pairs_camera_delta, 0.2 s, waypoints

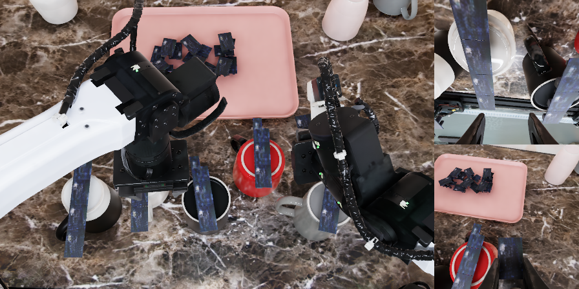R 143 -17 682, -15 -41 90, 98 -18 8, 26. L -91 70 666, -2 54 84, 99 -8 8, 47. Camera 787, 2 -38 -93

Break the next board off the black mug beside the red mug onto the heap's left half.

R: position x=-80 y=-73 z=+22 rotation rx=+0.6 ry=-9.3 rz=-12.4 grip=-26 | L: position x=-31 y=-11 z=+13 rotation rx=+1.2 ry=+2.6 rz=+2.0 grip=+1
